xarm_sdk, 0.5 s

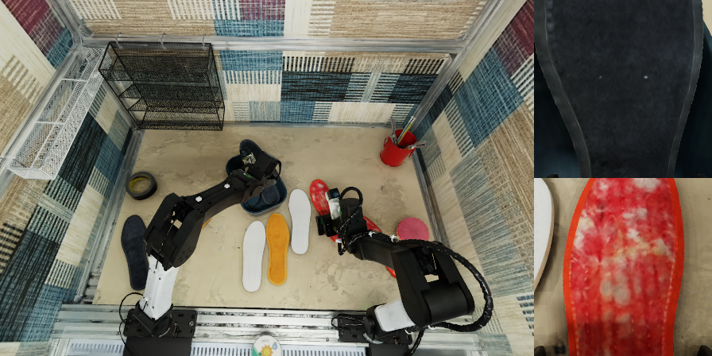R 342 -209 14, 62 19 -76, 30 -96 0, 86. L 464 31 57, 59 -7 -81, 33 -89 32, 76. Camera -19 -8 910, 49 2 -87, 2 -100 -1
right.set_servo_cartesian([341.7, -209.3, 13.6, -179.9, -40.4, 17.2])
right.set_gripper_position(789)
left.set_servo_cartesian([463.9, 31.2, 56.6, 158.5, -29.9, 31.5])
left.set_gripper_position(698)

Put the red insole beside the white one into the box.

right.set_servo_cartesian([338.1, -210.6, 9.6, -179.9, -39.2, 17.2])
right.set_gripper_position(658)
left.set_servo_cartesian([456.8, 32.9, 87.7, 158.7, -29.8, 31.4])
